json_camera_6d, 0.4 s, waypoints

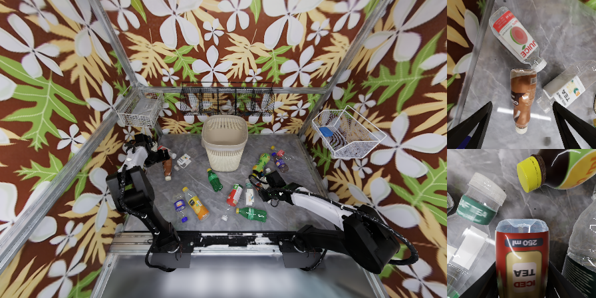R 235 254 786, -17 31 94, 89 -36 28, 54. L -389 68 836, 3 26 97, 94 -33 6, 96. Camera 797, 0 -63 -78
{"right": {"position": [0.235, 0.254, 0.786], "rotation": [-0.420, -0.882, 0.212, 0.891, -0.358, 0.279], "gripper": 0.054}, "left": {"position": [-0.389, 0.068, 0.836], "rotation": [-0.330, -0.910, 0.251, 0.944, -0.325, 0.061], "gripper": 0.096}}

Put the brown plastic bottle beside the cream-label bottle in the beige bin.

{"right": {"position": [0.227, 0.192, 0.719], "rotation": [-0.378, -0.914, 0.150, 0.910, -0.337, 0.242], "gripper": 0.014}, "left": {"position": [-0.389, 0.067, 0.836], "rotation": [-0.329, -0.911, 0.249, 0.944, -0.325, 0.061], "gripper": 0.096}}
